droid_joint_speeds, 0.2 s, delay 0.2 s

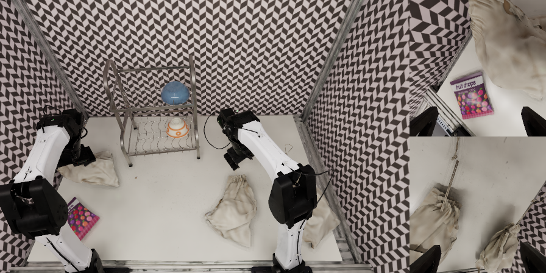R joints 24 110 105 -83 22 -5, 364 -213 173, 16 -33 -93, 44 -82 37, 94. L joints 9 102 96 -81 -25 -26, 322 431 183, -3 42 -91, 59 -73 -36, 94. Camera -112 -52 889, 63 0 -78, -1 -100 -1

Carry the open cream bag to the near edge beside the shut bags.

[0.00, -0.01, -0.01, 0.01, 0.00, 0.01, 0.00, 0.05, 0.73, 0.71, -0.07, 0.12, -0.45, 0.00]
